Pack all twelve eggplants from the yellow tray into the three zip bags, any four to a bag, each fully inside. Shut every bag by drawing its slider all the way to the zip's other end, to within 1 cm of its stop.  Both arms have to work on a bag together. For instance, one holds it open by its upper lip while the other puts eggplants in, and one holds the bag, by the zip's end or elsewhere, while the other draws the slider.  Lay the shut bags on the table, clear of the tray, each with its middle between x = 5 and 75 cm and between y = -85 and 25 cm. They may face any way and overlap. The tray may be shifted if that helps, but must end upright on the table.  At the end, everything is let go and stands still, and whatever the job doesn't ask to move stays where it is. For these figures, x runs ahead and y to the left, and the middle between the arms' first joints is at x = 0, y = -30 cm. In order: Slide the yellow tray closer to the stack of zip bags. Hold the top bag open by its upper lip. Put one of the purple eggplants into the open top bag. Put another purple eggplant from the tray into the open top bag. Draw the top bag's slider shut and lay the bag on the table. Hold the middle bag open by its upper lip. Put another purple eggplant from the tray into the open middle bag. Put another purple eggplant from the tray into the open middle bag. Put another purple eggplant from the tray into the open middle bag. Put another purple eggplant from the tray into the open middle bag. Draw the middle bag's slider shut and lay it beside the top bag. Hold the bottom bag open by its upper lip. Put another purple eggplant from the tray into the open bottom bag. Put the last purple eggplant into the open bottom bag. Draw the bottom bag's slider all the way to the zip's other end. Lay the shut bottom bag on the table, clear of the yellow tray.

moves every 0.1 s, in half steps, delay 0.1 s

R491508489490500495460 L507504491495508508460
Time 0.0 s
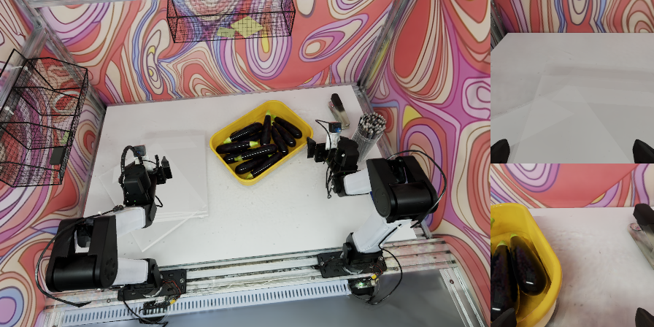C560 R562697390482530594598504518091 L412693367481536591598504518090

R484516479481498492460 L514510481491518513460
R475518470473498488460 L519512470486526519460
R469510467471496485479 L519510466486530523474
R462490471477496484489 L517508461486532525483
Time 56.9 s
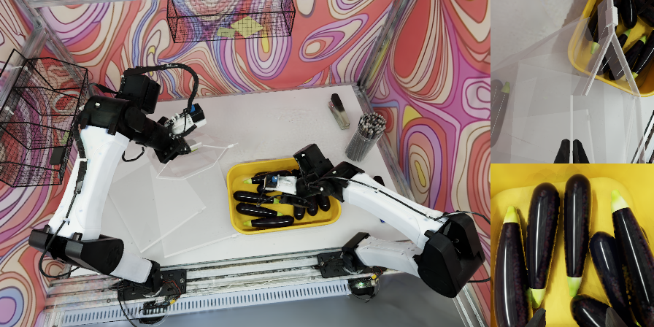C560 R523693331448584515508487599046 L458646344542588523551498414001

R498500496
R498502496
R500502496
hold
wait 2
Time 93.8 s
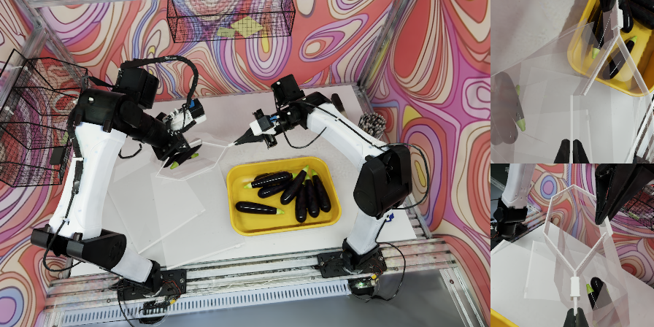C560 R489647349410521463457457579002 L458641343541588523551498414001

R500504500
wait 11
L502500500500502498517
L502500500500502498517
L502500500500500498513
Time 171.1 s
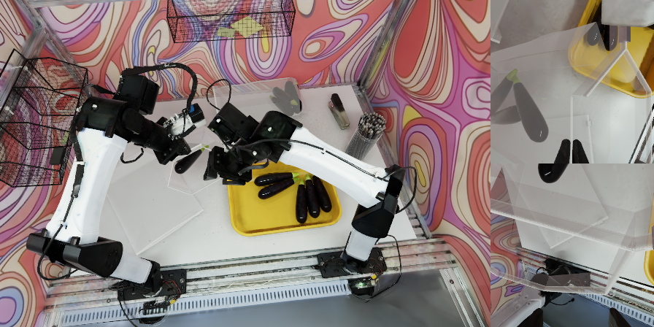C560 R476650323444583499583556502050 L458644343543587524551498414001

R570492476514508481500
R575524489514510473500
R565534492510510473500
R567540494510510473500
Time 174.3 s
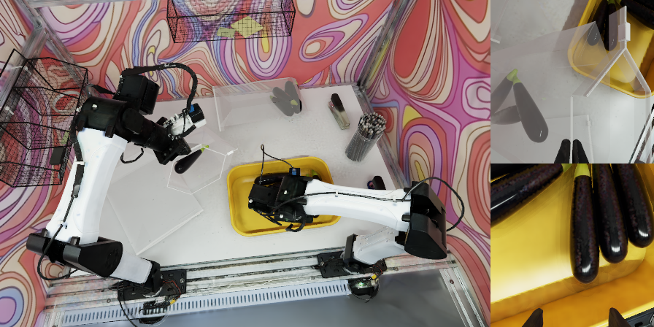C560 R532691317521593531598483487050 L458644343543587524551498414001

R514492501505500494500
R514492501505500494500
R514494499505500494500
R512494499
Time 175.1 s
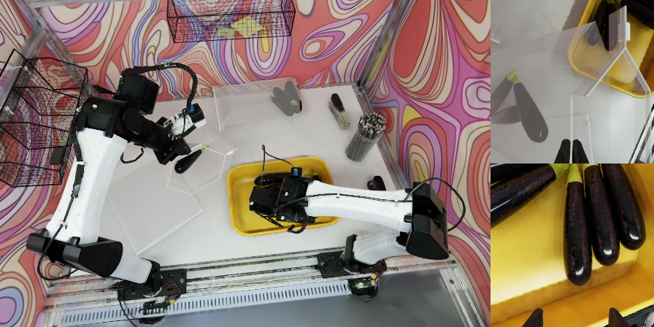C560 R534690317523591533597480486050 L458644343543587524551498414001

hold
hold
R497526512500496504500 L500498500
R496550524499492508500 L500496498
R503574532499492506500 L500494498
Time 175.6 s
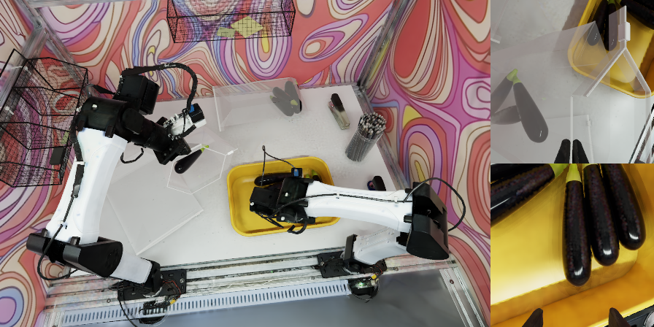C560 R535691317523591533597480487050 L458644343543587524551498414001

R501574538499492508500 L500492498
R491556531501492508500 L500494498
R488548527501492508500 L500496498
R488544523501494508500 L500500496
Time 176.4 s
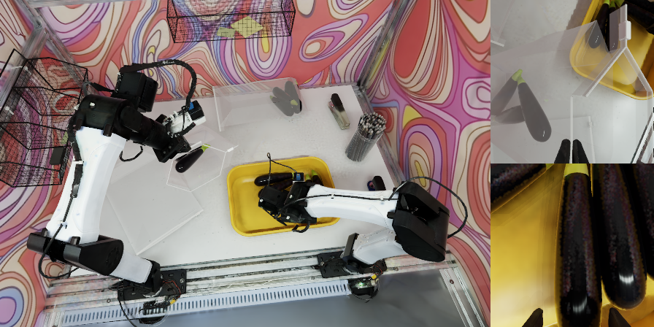C560 R538707322521592533598481489050 L459642343543587525551500414001

R499528512 L501500494
R501528510 L500500496
R499526510498498498500
R499528510 L498500498
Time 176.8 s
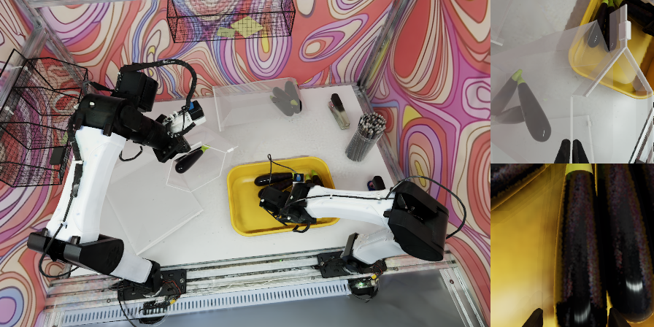C560 R539710323521592533598482489050 L459642343543587524551499414001

R499526510 L498498500
R499520510
R497514508
R497510508
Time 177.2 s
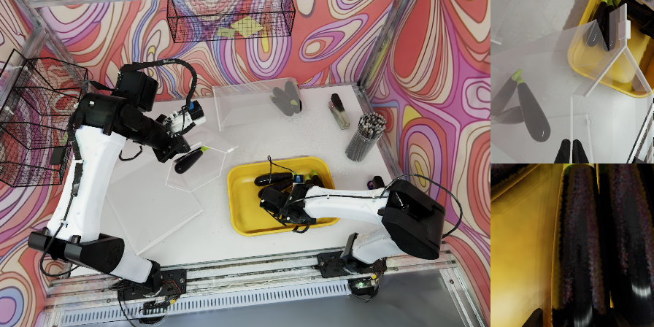C560 R539712323522592533598481489050 L459642343543587523551498414001

R497510506
R499510506
R499510506
R499508506
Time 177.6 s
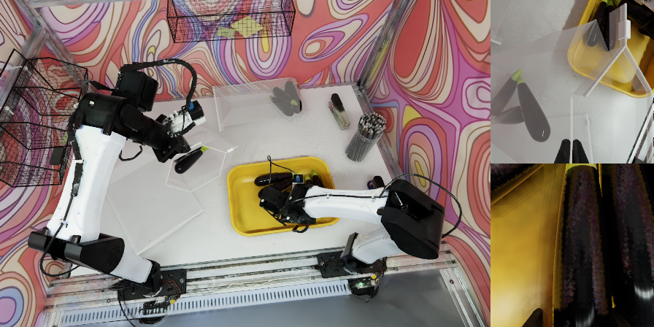C560 R539712323521592533598481489050 L459642343543587523551498414001

R498506504
hold
hold
hold
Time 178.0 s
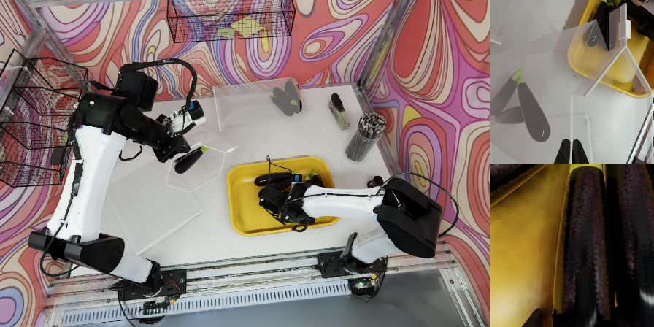C560 R539713324522592533598481490050 L459642343543587523551498414001

hold
hold
R502500498500500500471
R502500498500500500471
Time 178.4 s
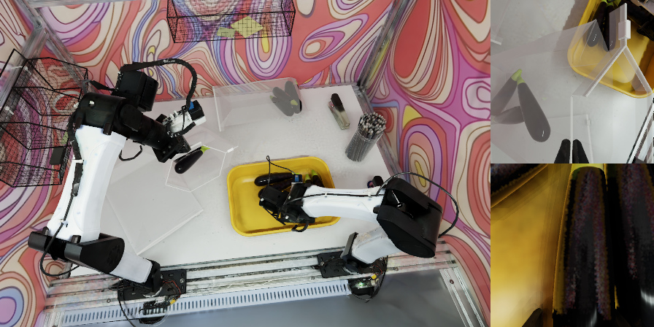C560 R539713324521592533598481490045 L459642343543587523551498414001

R500500500500500500483
R500500498500500500483
R500500498500500500483
R502500500
R502500500
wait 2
R507480495496500498490
R515462489495500493490
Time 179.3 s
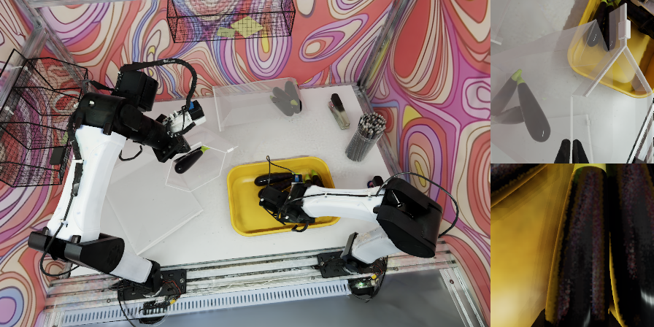C560 R539713324521592533598481490040 L459642343543587523551498414001

R510432483492500499490
R495404484491502509490
R476386480492502521490
R464382475491502529490
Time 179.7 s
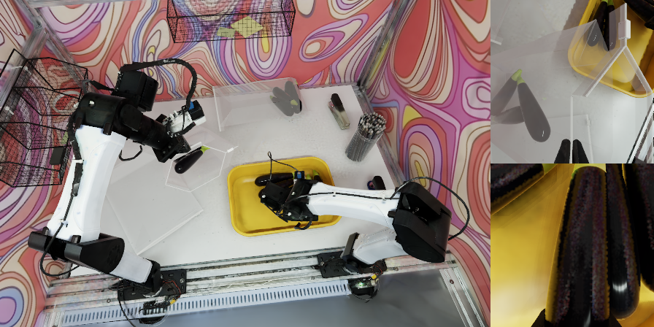C560 R539704323520593532598482491040 L459642343543587523551498414001

R451386466491500533490
R441390461489500537490
R430392456489498539490
R428394456488500541490
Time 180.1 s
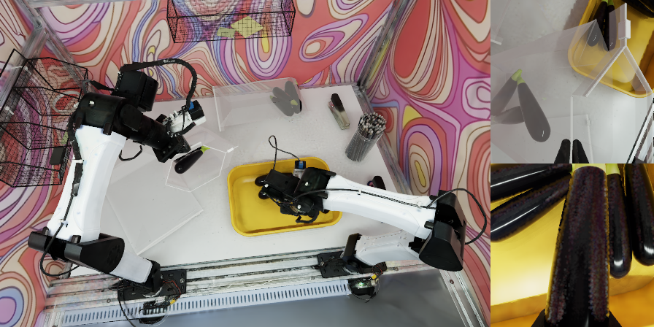C560 R532687321504595531600498492040 L459642343543587523551498414001

R424394453488500541490
R422394453486498541490
R418392451484498541490
R414396452485496539490
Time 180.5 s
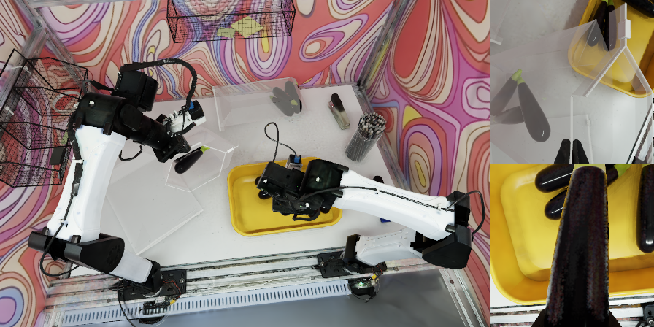C560 R520671315485595528598517494040 L459642343543587523551498414001

R412400450481494536490
R412402448479494534490
R410400448477494534490
R408398446477492534490
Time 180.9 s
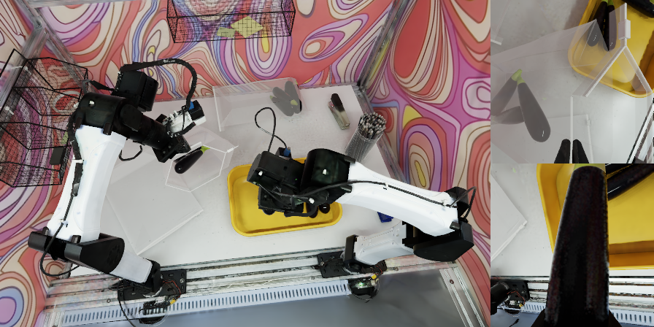C560 R507655310468592522594534496040 L459642343543587523551498414001

R404400445475490534490
R402402445475490534490
R392406450475488536490
R385408456475488538490
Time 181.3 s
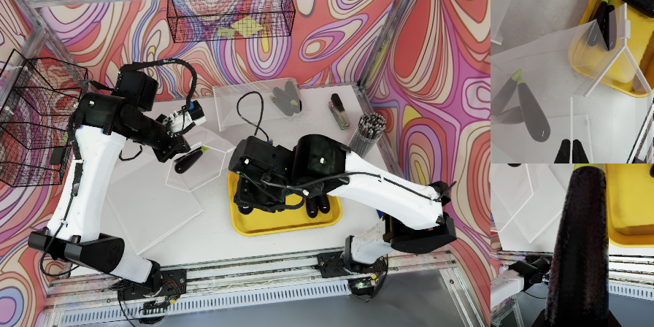C560 R492640305453587512588548496040 L459642343543587523551498414001

R390444476479488536490
R400476495481488532490
R422494501486490527490
R434512518490492523490
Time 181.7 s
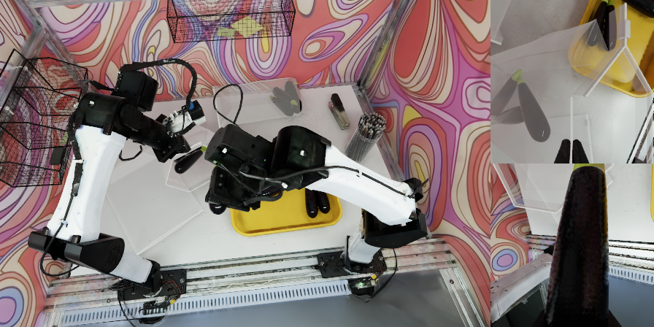C560 R478634303442581503581558495040 L459642343543587523551498414001

R445530529494492520490
R454544538499492516490
R462512525500492518490
R467492533502492522490
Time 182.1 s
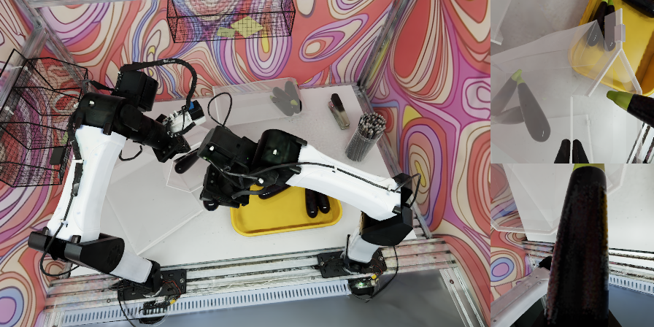C560 R474646309444583500583556491040 L459642343543587523551498414001

R470488546502492522490
R475506558501492516490
R476502546501492514490
R473502536501490514490
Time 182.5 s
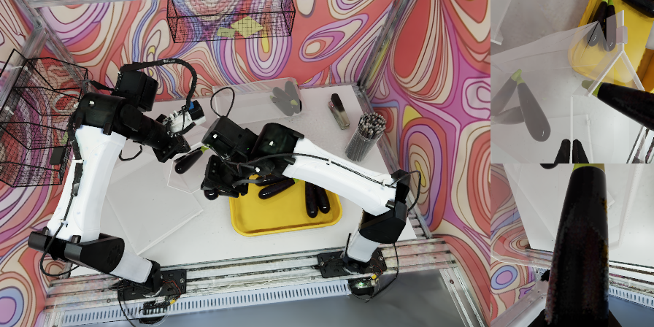C560 R473649318442581502581558490040 L459642343543587523551498414001

R473502530501490512490
R473502530501490512490
R475500532501492512490
R475496528501492512490
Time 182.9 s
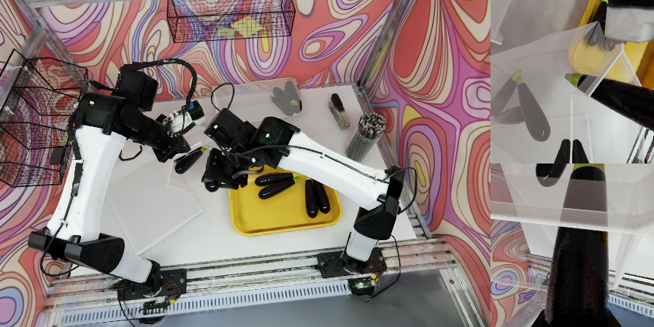C560 R472652323441581501581558491040 L459642343543587523551498414001

R476492520501492512490
R475490514501492512490
R475488514501492512490
R475486516501492514490
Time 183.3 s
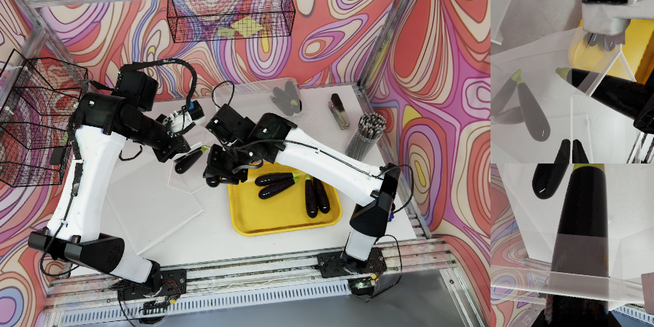C560 R473654327442582501581558490040 L459642343543587523551498414001

R474486518501492514490
R475482514501492514490
R475480508501494514490
R476476504503494514490
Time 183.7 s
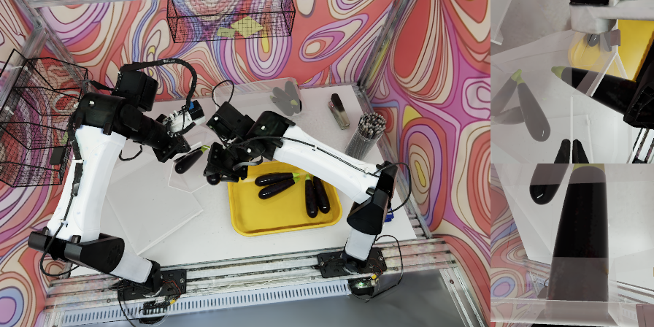C560 R472655329442582500581558490040 L459642343543587524551498414001

R476474502503494514490
R476474504503494514490
R476474502503494514490
R478476502503496512490
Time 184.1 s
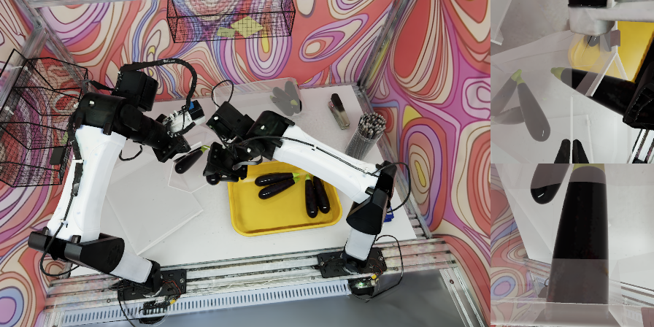C560 R472655329441581500581559491040 L459642343543587524551498414001

R484482503501496508490
R490492501
R496498500
hold
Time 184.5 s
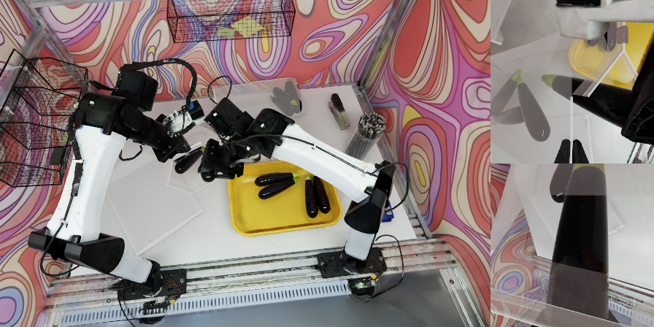C560 R469652329437578499578562493040 L459642343543587524551498414001

hold
hold
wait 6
R502502500500500500516
R500502500500500500516
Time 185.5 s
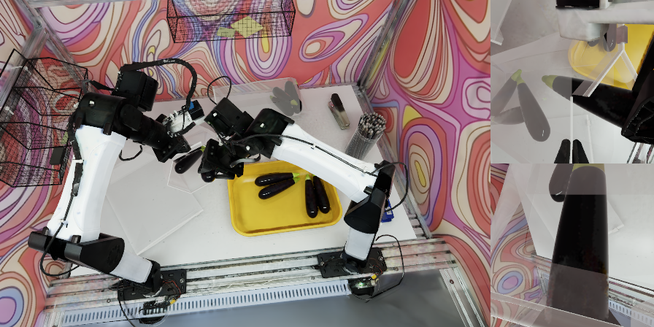C560 R469652329438578499578562493041 L459642343543587524551498414001

R500500500500500500513
hold
hold
hold
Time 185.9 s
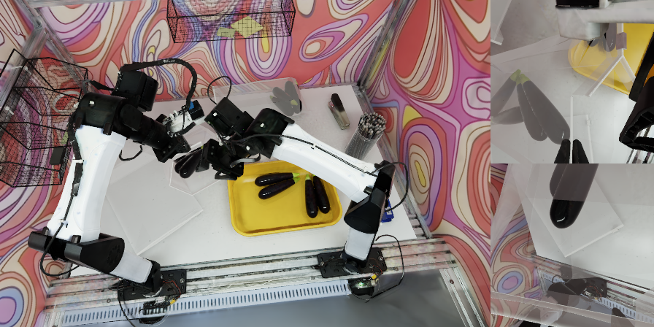C560 R469652329438578499578562493054 L459642343543587524551498414001

R511490489
R520480482502498498500
R529466472508494501500
R535452471516490503500
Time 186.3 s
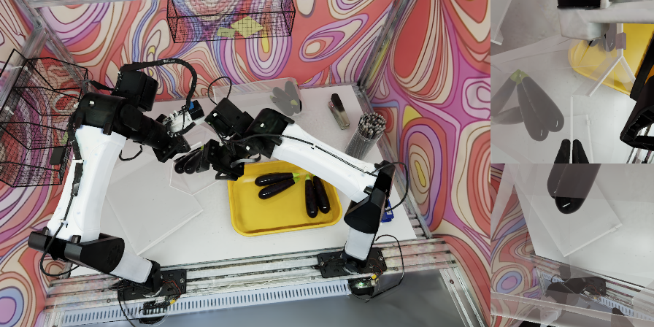C560 R470653329438579498579561493054 L459642343543587524551498414001

R534440473525484510500
R529440472531480513500
R522454480535476511500
R513468489537474511500
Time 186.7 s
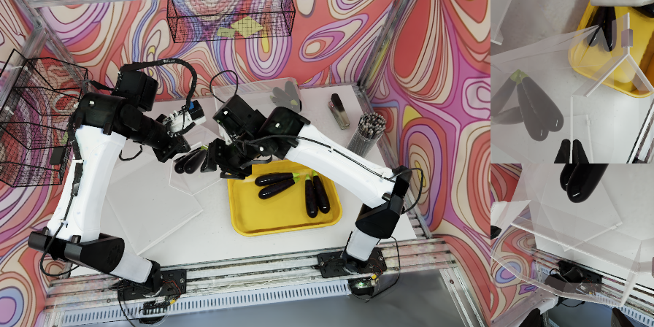C560 R474645326435576501576565504054 L459642343543587524551498414001

R510474497541470512500
R510472499545466514500
R512464501549464516500
R514460505551464518500
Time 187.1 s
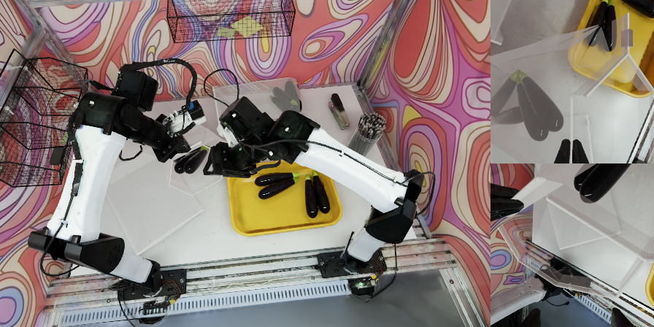C560 R476644325432574503572565526054 L459642343543587524551498414001

R513460507550464520500
R515460509550462520500
R513462509550462520500
R511462507548460520500
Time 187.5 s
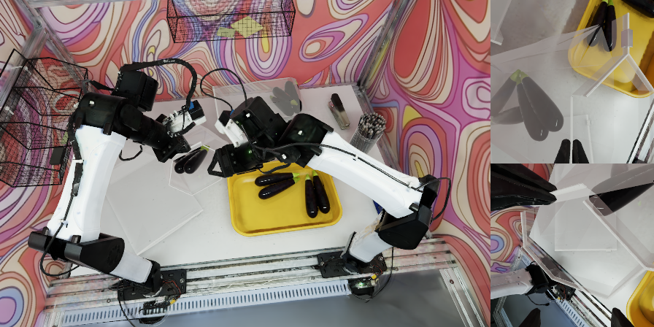C560 R479641326427568506561560551054 L459642343543587524551498414001

R510462503548458520500
R512462503546458522500
R512464503546458522500
R514466501546458522500
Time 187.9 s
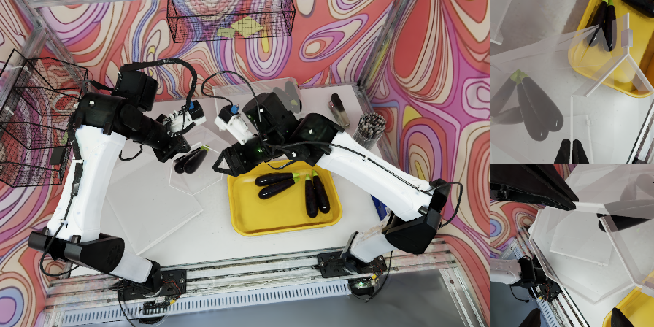C560 R481639329422562506546551573054 L459642343543587524551498414001

R512464501546456522500
R512466501546456522500
R512468501546456524500
R514472501546456524500
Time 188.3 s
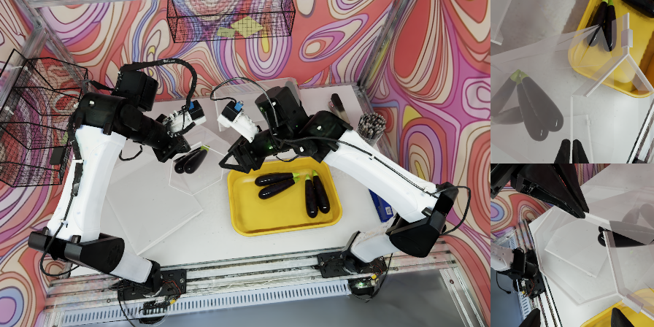C560 R484637332417556503529538588054 L459642343543587524551498414001

R516474501546454524500
R516472501548454524500
R516478499548454524500
R514484499546454522500
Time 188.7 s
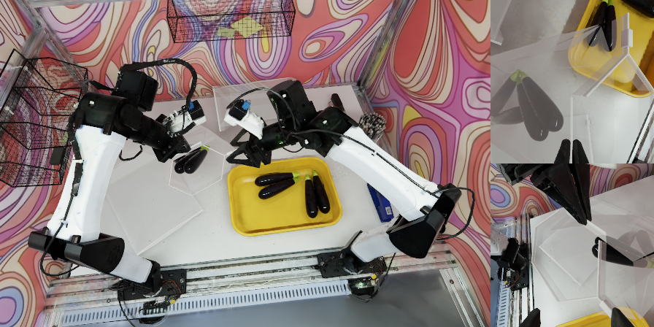C560 R487636336413549498509520597054 L459642343543587524551498414001

R514490499544454522500
R514494501542454522500
R512506505540454522500
R509514507538454519500
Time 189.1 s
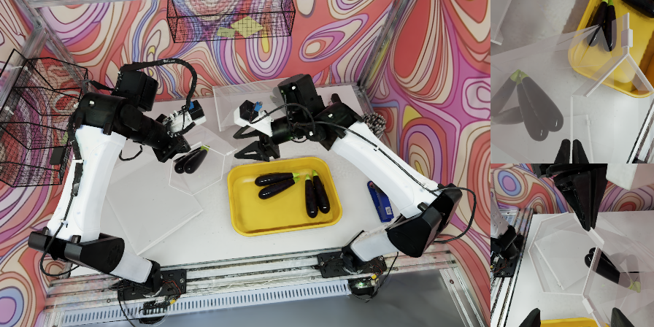C560 R490635339410543492490498600054 L459642343543587524551498414001

R510520505538454519500
R512518501536454519500
R514516501536456519500
R514512501536458519500
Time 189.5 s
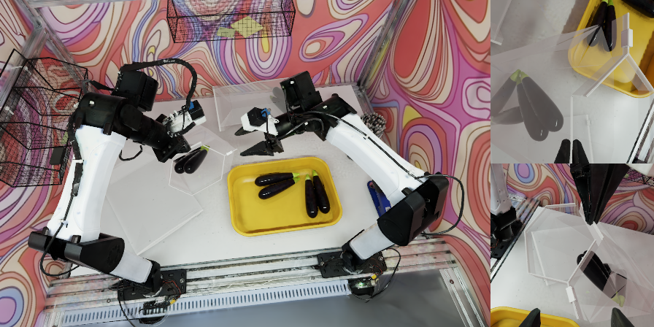C560 R492640343410539483473478594054 L459642343543587524551498414001

R512508501532460519500
R510508499526464518500
R508506497519470516500
R509504493513476513500
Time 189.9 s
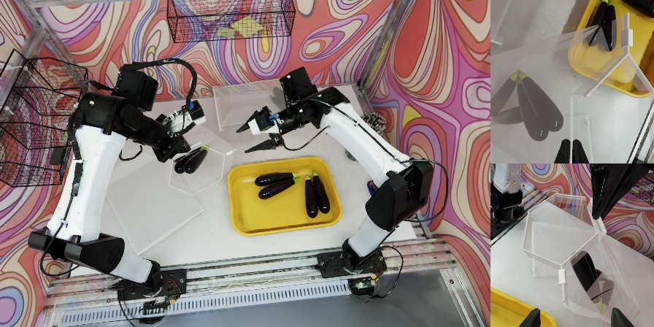C560 R494643348411537475460460582054 L459642343543587524551498414001

R507500493509480511500
R507500493505482510500
R504500496503484508500
R504504496501486508500
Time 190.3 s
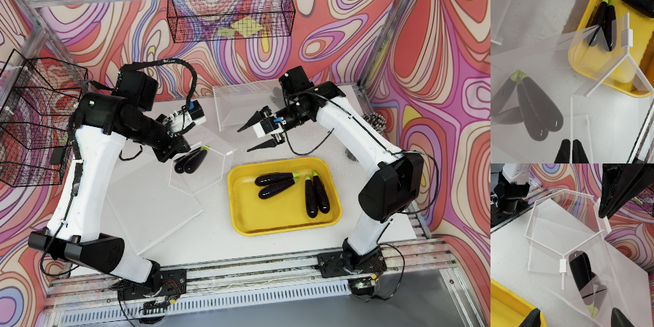C560 R495644349412537471455451575054 L459642343543587524551498414001

R505500494499488508500
R505498488495492506500
R503492486492494505500
R501490486490496505500
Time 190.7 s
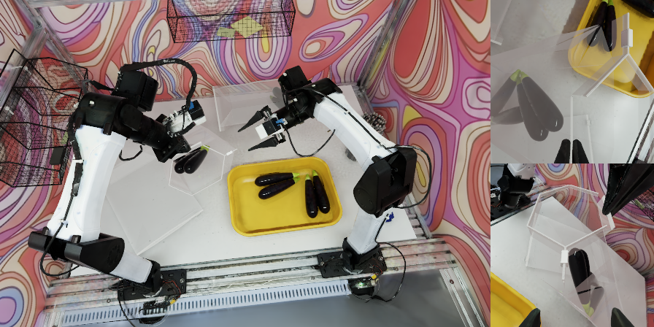C560 R495646351412537469453446570054 L459642343543587524551498414001

R499490486490496503500
R499492488488498503500
R501494490490498503500
R501498492492498501500
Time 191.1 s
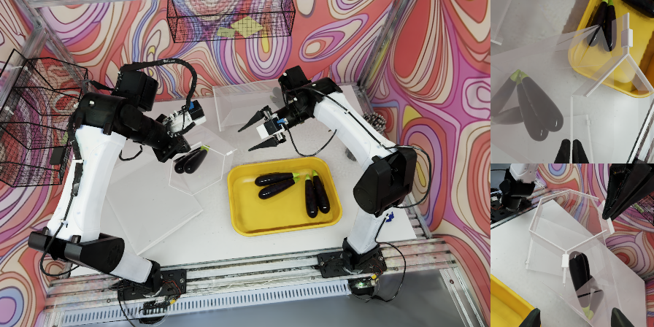C560 R495645350412535467453447570054 L459642343543587524551498414001

R501500494
hold
hold
hold
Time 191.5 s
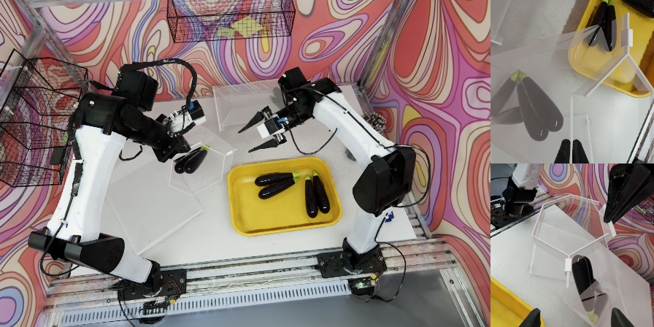C560 R495645349412534465452449572054 L459642343543587524551498414001

hold
R486510497504500502468
R476520494506500503468
R473526492506502503483
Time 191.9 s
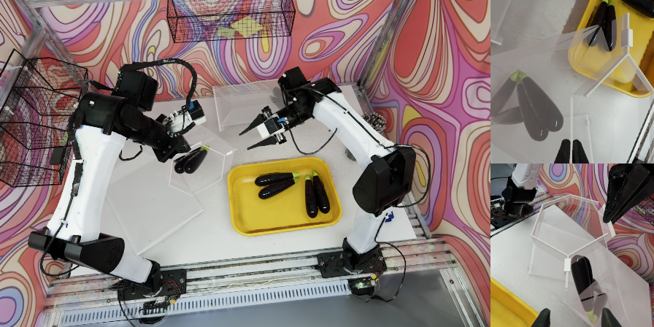C560 R495646349412533466453449572032 L459642343543587524551498414001

R473516488508502503500
R477500486510502503500
R481490488512502501500
R483492486508502499500
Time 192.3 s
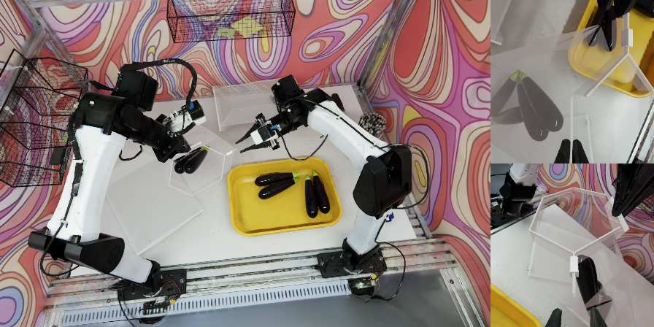C560 R491650348412532465453449572023 L459642343543587524551498414001

R485498485506502497500
R487504485504504496500
R487504485504504496500
R491500487506504497500
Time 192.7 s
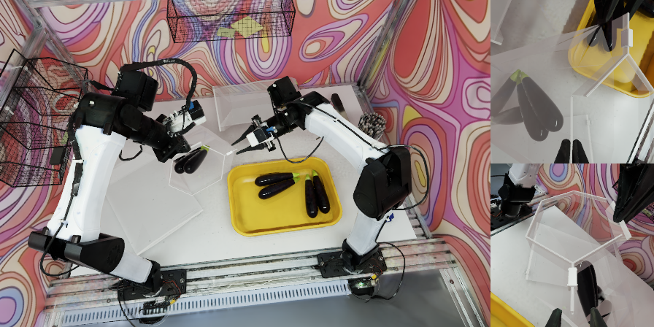C560 R488651347412532464452449571023 L459642343543587524551498414001

R495494492506504497500
R499494494506504497500
R501494494506504497500
R501494494508504499500
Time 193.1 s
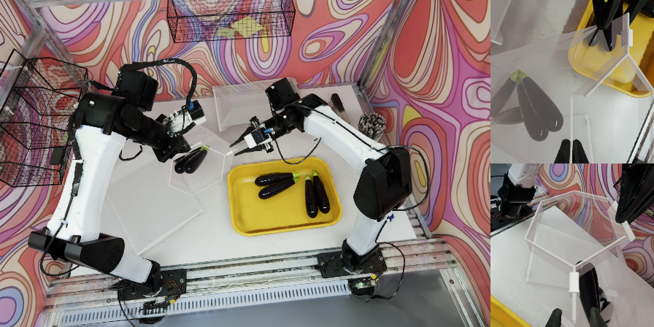C560 R487651347412532464452449572023 L459642343543587524551498414001

R501494492508504499500
R501494492506502499500
R500496496
hold
